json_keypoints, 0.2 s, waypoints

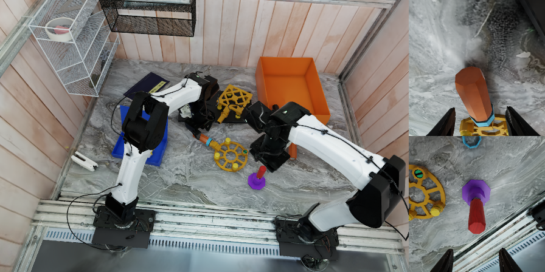R 170 -140 162, -2 0 -100, -71 -70 2, 48. L 344 70 47, -14 -12 -98, 76 -65 -3, 51. Camera -186 33 894, 52 3 -85, 7 -100 1
{"right": {"points": [172.0, -140.0, 282.0, 193.9, -116.4, 161.5, 145.3, -164.1, 162.6]}, "left": {"points": [360.9, 83.9, 164.7, 370.6, 46.7, 45.7, 316.9, 92.8, 47.9]}}

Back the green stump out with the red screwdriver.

{"right": {"points": [172.1, -139.9, 282.0, 193.8, -116.4, 161.5, 145.3, -164.1, 162.6]}, "left": {"points": [350.9, 86.7, 164.2, 368.9, 50.3, 45.7, 308.3, 89.0, 46.4]}}
